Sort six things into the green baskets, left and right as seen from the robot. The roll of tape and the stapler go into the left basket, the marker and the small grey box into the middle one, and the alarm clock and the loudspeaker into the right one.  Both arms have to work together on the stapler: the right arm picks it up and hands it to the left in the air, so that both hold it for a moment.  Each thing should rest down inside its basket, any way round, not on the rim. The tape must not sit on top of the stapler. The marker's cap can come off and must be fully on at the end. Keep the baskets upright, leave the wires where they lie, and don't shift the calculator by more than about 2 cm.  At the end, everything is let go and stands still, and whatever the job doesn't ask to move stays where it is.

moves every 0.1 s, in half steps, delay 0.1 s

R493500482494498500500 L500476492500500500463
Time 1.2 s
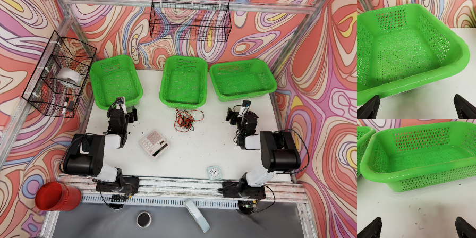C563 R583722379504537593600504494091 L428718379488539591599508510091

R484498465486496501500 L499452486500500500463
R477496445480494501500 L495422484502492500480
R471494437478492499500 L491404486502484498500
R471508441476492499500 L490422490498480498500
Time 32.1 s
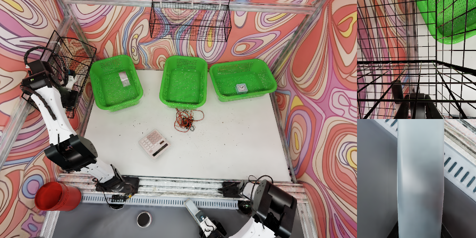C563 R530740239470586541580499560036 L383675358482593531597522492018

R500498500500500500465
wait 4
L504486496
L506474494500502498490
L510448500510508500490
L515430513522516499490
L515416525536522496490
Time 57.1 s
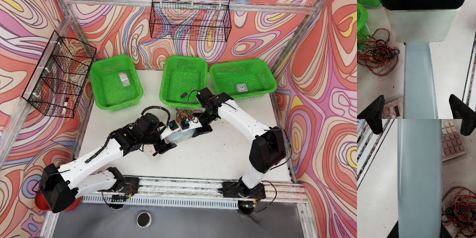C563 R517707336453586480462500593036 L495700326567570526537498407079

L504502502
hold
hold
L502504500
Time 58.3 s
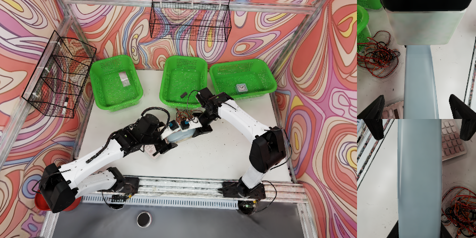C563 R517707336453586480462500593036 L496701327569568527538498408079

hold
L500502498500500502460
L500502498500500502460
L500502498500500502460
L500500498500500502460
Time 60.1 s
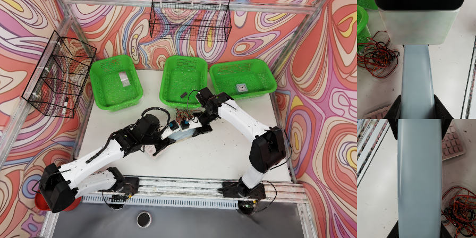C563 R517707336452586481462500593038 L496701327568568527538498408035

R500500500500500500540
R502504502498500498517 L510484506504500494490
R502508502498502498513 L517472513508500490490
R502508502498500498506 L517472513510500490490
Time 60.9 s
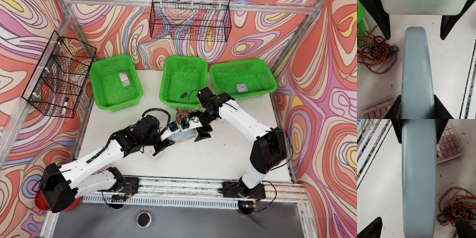C563 R517706336451585481462498593090 L495703326567570526538498408035

R545508520 L447486486502498498490
R545506518 L445490483
R540506508 L431508483496494504490
R530504499 L423530484488492511490
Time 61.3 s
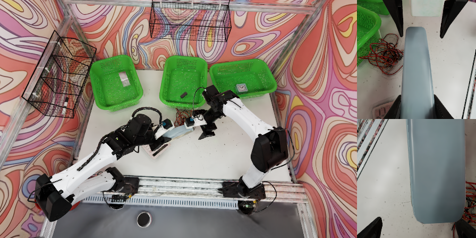C563 R523706339451585483464499593090 L490695327570563534542502409035

R517506481 L412540498483484513490
R510506467 L410532510483480513490
R496504450498500500500 L421526522484478511490
R483494443 L429520527484478509490
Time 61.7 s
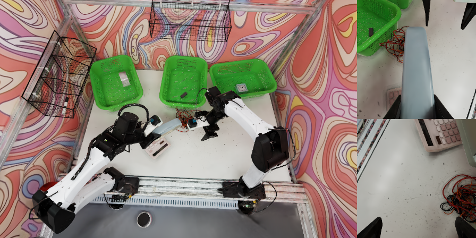C563 R526708337452586480463501593090 L477695332563565542554501416035

R469488439 L438506535488476505490
R461490444504504502500 L444496543490474502490
R462496448502506502500 L448492548494474500490
R460500450502508502500 L448494552494472500490
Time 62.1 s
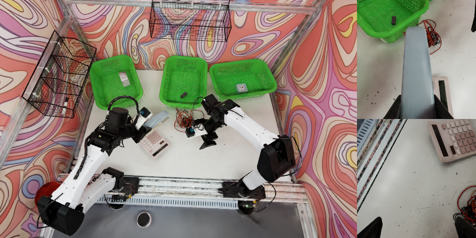C563 R522708326453585478461502592090 L466695340554567551568501427035

R462500450504508502500 L447496557494470500490
R460498452504510502500 L447492563496466498490
R460496456506510502500 L445488569498464498490
R460498460506510500500 L443484573500462498490
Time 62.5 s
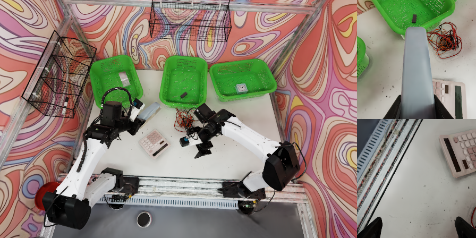C563 R516708315452585477460503592090 L457694349545569557579500439035

R462500460508512500500 L441484575502460498490
R460502460508512500500 L439486575502458498490
R462502460508512500500 L437488575502458498490
R460500464508512502500 L436488577502456500490
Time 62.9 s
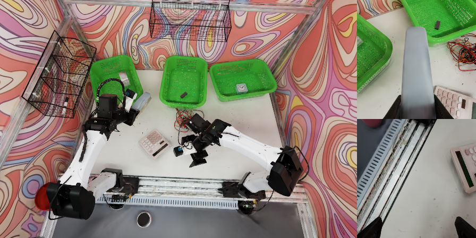C563 R510709305453585476460504592090 L449692360533568566589500455035

R458500464508512502500 L434488577502456500490
R458500464508514502500 L431486575502456500490
R456500462508514504500 L427488575502454500490
R456500464508514504500 L425490574504454500490
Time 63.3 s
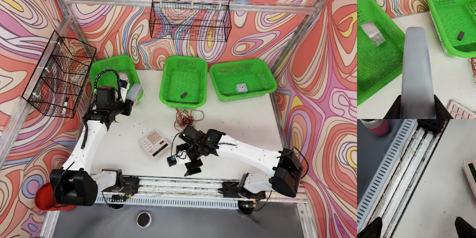C563 R504710296454586476460504592090 L440691371519568571597500474035

R456498464510514506500 L425494574504454500490
R454496464510514506500 L423496572502454500490
R454498462508514508500 L421498572502452500490
R452498464508514508500 L419500570504452502490
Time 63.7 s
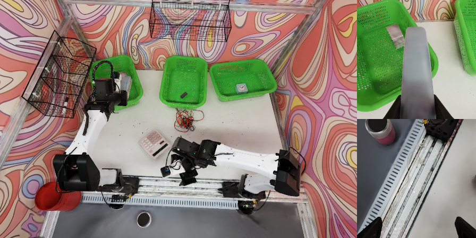C563 R499710286455586477461504592090 L431690382505567574600500494035

R452502464508514508500 L419512566504452504490
R450504462508514506500 L419520564502454504490
R448508462506514506500 L421534560500456504490
R446506462506514506500 L425544556500458504490
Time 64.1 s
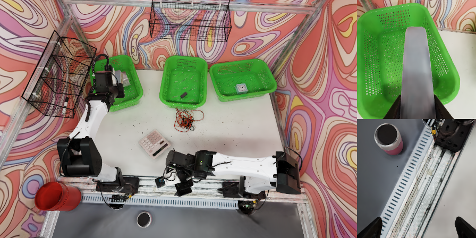C563 R494711276455586478461504592090 L422693393490567573599500513035

R442500463506514510500 L430552553498464504490
R438492461509514512500 L436558551498468502490
R432486461509512514500 L442560551498474500490
R428482459507512516500 L448564548498476500490
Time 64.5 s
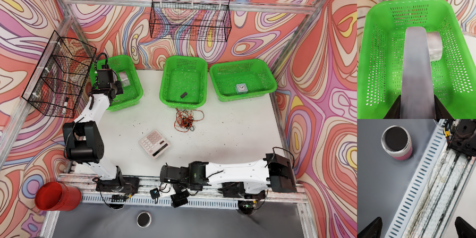C563 R491715267458588478462505592090 L414702401480569570596501527035

R430484459507514516500 L454568544500480500490
R432486457505514516500 L458572540500482500490
R434486457505514514500 L463574530500484500490
R436484463505512516500 L467570524502486500490
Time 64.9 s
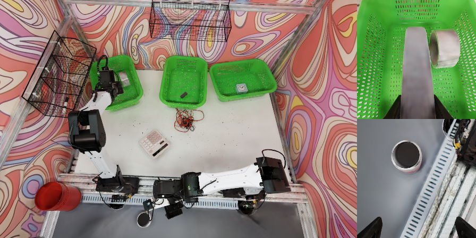C563 R485716258458588479463504593090 L410714408477571567594499533035

R441482473505512516500 L471556517502488502490
R445484477505512516500 L476546509502490504490
R447482478505512516500 L480544501500490504490
R449482480505510516500 L482546493498490504490
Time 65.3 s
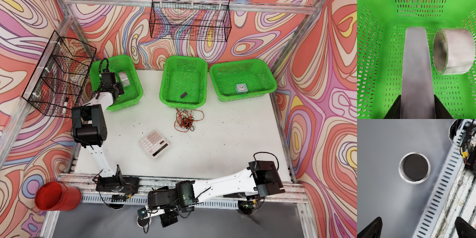C563 R481717252457588480464503593090 L408720412476569568594497535034

R453482482505510516500 L481550487494492502490
R453480486503508516500 L483554481492492502490
R455482488503508516500 L483554481490492502490
R455480488503508516500 L483554481490492502490
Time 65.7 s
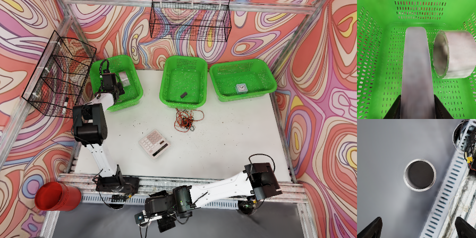C563 R479718248457588481465503594090 L408722413476567570593497535034

R457482486505508516500 L483552483490492502490
R457480488505508516500 L483552481490492502490
R460480494503508516500 L483548479490492502490
R462480500503508514500 L483544479490492502490
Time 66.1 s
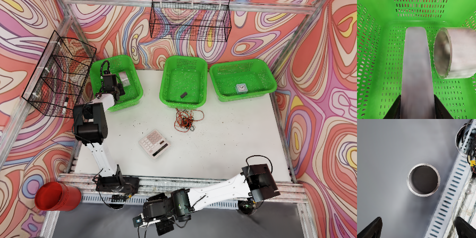C563 R477718246457588482465503594090 L408724413476567570593496535034

R464480502503508514500 L483540479490492502490
R464480502503506514500 L483540479490492502490
R468480503503506514500 L483540479490492502490
R468482503505506514500 L483540479490492502490
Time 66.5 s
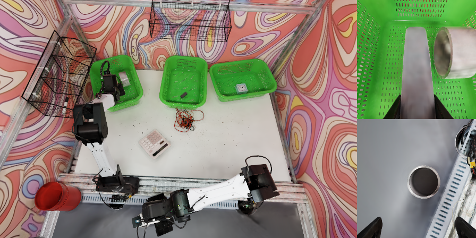C563 R477718246456588482466503594090 L408724413476567570593496536034

R472482503503506514500 L485538479490494502490
R480488501502504510500 L487526485492494502490
R490494498 L494508492
R496498498 L498496500
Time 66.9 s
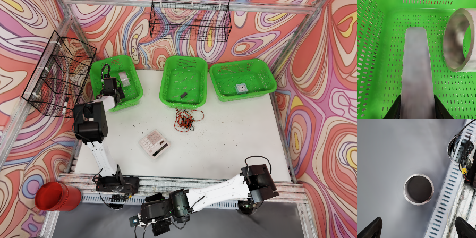C563 R473716246451586484468500595090 L406729410473570566592499538034

L500494502
L502494502
L502494502
L502494502
L502494502
L502496502
L502496502
L502496502
L502496502
L502494502
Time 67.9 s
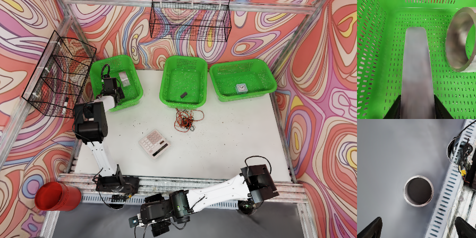C563 R473716246450585484468499595090 L405730410472570566592499539034

L502494502
L502494504
L500494504
L500494504
L500494502
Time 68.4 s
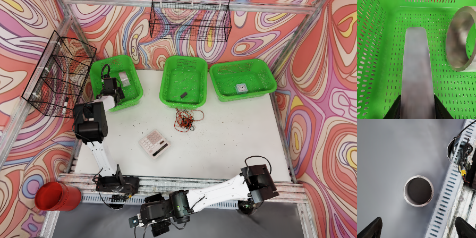C563 R473716246450585484468499595090 L405730410472570566592499539034

L500496502
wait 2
L500496500500502500520
L500498500500500500520
L500498500500502500519
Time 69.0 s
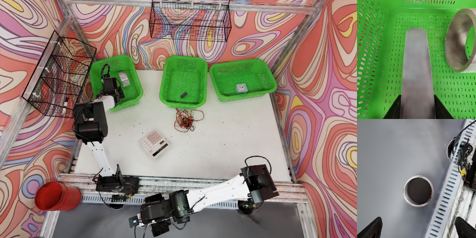C563 R473716246450585484468499595090 L405728411472569567592499539044

L504510490
L503522482490502498500
L505526482490502498500
L505524482490502498500
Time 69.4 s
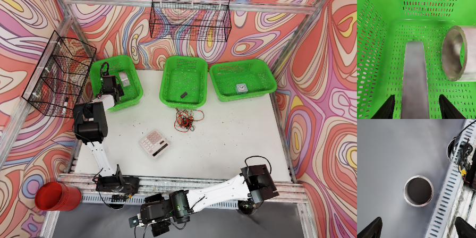C563 R473716246450585484468499595090 L405726413472567569592498539054

L507494478492502498500
L509462476494500498500
L507460482
L507442486500502500500
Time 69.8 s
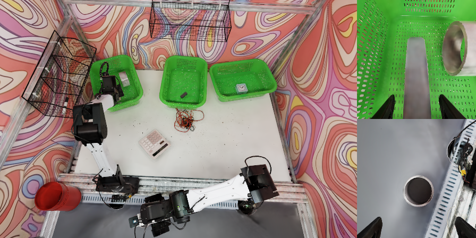C563 R473716246450585484468499595090 L405723410472568567592499539054

L509436488500502502500
L511424485500504502500
L510432494
L515428487500508504500
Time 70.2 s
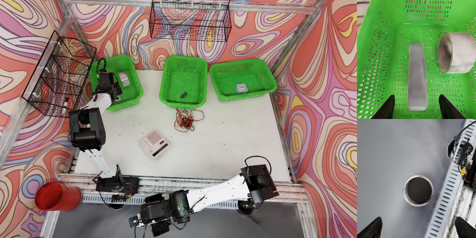C563 R473716246451586484468499595090 L406714408472568568592498539054

L523432479494512506500
L528430467488516509500
L525442477490514506500
L525442471490516506500
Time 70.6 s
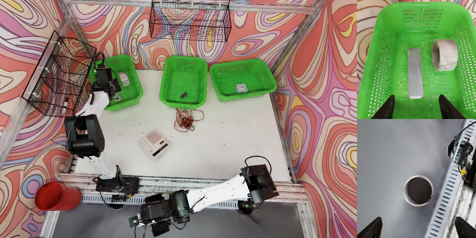C563 R473716246451586484468499595090 L409702404474567569594501535054

L526446463488518509500
L532442452484522509500
L528450467488518507500
L524444465490518506500
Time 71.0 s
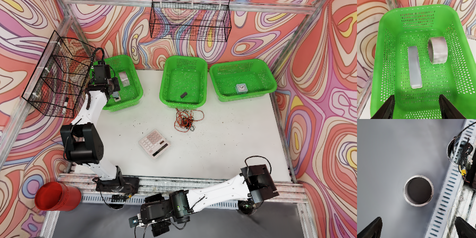C563 R473716246451586484468499595090 L412692399476569568596505528054

L522446459488520509500
L524442449486522509500
L520450461490518506500
L516446459492518506500
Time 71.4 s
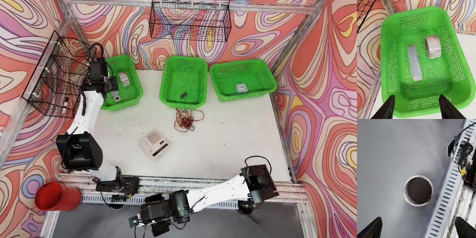C563 R473716246451586484468499595090 L414683393479570568597509521054

L512448453490520506500
L512442447488522507500
L510452459492518506500
L502448456492518506500
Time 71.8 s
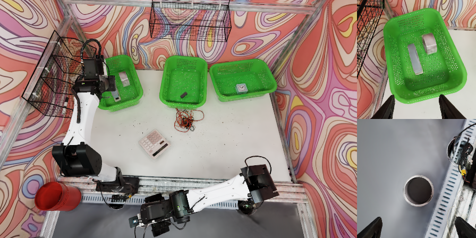C563 R473716246451586484468499595090 L416673386482571568598513513054

L496452452488518507500
L489444446486520507500
L494458458490516506500
L488460455490518506500
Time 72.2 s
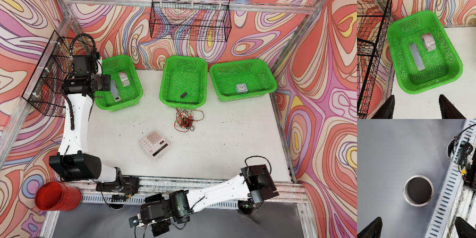C563 R473716246451586484468499595090 L415663379484571568598517506054

L482462451486520507500
L476464459488518505500
R494510498 L468466457490520506500
R490522496 L462480456486522505500
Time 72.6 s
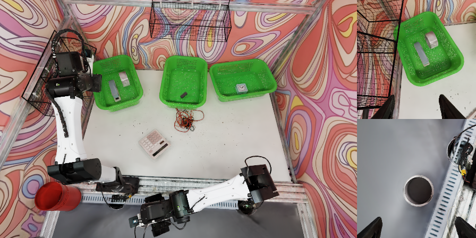C563 R473716246451586484468499595090 L410654372485572568598521500054

R486528497500500498500 L456482452486524505500
R476544493 L450482456488524503500
R467554490500500500500 L450496464486526501500
R459562488 L445520475480526499500
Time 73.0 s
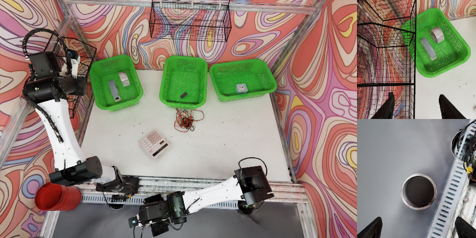C563 R472722246454588485468499595090 L400647363485572567597525495054

R457564486500500502500 L441534483476528497500
R465536488498500506500 L466536494480524495500
R467522488498500508500 L474544501478524495500
R469514487496500510500 L480546503478522495500
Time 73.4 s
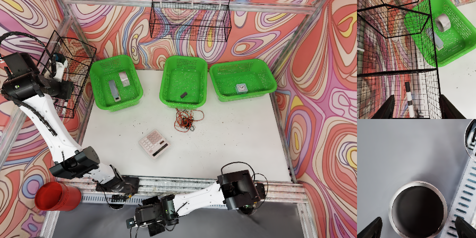C563 R469734245457589486468500595090 L390649359488578561596525487054

R471520487496500510500 L474544507478518497500
R479518489498500506500 L478538505484512497500
R486512491 L488540505484510497500
R488506493 L492538502484508497500
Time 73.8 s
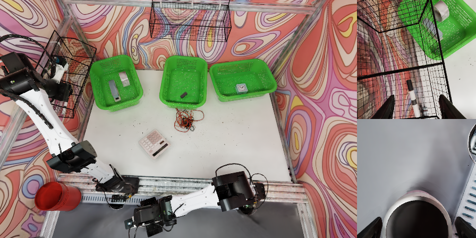C563 R466737244456589486468499595090 L386653359491583556595525479054

R488502493498500506500 L490542502482506497500
R488504493498500506500 L488546505482504497500
R488504493 L488544505482504499500
R490506494 L490544504482502499500
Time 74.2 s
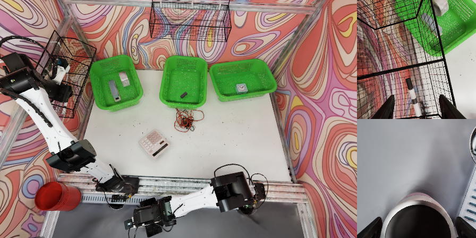C563 R465738244455588485468499595090 L386656359491585552594525476054

R492508494 L490546504482502497500
R492506494 L490550504480502495500
R492504494 L494544506484504495500
R494502494 L496538506486504495500
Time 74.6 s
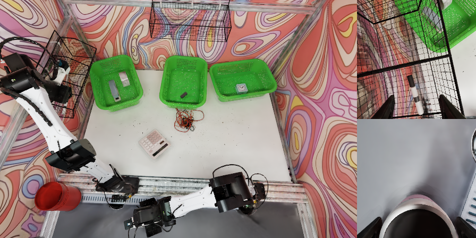C563 R465739244455588485468499595090 L384658358489587548593526476054

R494500494 L498532506488504495500
R494500494 L500530508490504494500
R494500494 L500530508490504492500
R496500496 L500528508492504492500
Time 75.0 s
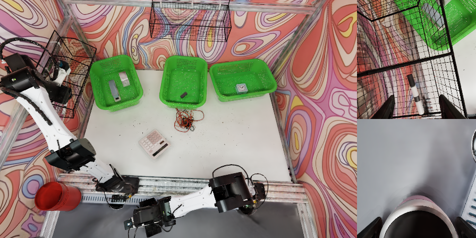C563 R464739244454588485468499595090 L384659358488588547593526475054

R496500498 L500526508492502492500
R498500500 L502516504496502496500
L504506502
L504500500
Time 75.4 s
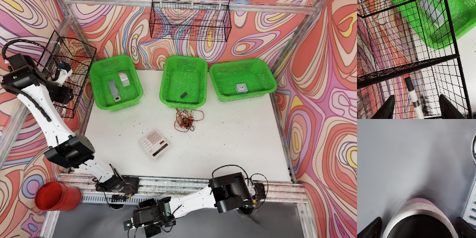C563 R464739243453587485468499595090 L383663359491590543594522473054

L504496500
L502496500
L502496500
L502494500
L502494500
L502494500
L502494500
L502496500
L502496500
L500496500
L500496500
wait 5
R502502500500500500460 L492506502496500504478
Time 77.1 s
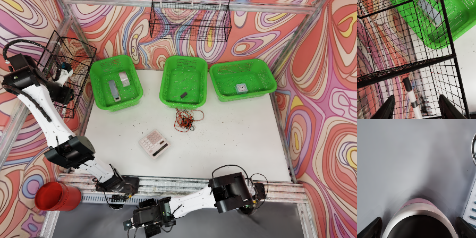C563 R464739243453587485468499595090 L384662359492590543593522472054

R502502500500500500460 L486514505492502508478
R502502500500500500460 L476526507485502515488
R502502500500500500460 L466536510479502519500
R502502500500500500460 L460544510477502519500
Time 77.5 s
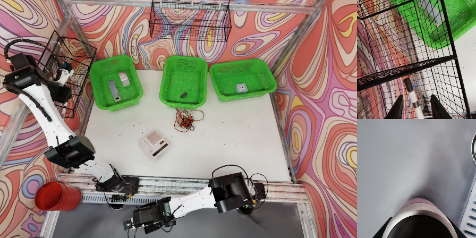C563 R464739243453587485468499595060 L383663360489590542592525471032

R502502500500500500460 L456550510475502515500
L464542506480500511500
L470538505484500509500
L476534505488500507500
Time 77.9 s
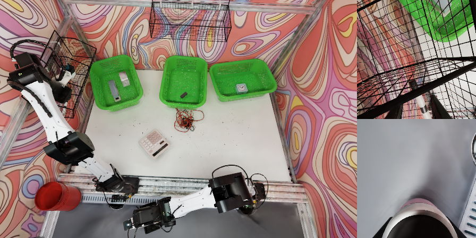C563 R464739243453587485468499595060 L380667361484592536590528467032

L480528505490500506500
L480528505490500504500
L482528507492500504500
L484528507492500504500
